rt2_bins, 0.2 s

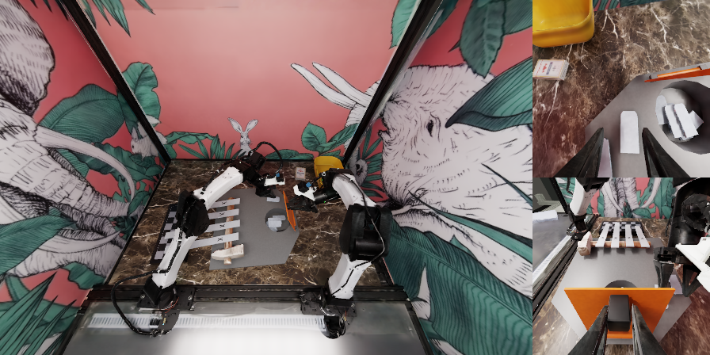R 317 -171 186, -10 89 -45, 99 12 0, 24. L 430 -93 113, 1 -66 -75, -100 5 -6, 46. Camera -43 -67 796, 64 1 -77, 3 -100 1

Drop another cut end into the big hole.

0 128 128 128 128 128 128 226 128 128 121 129 129 128 125
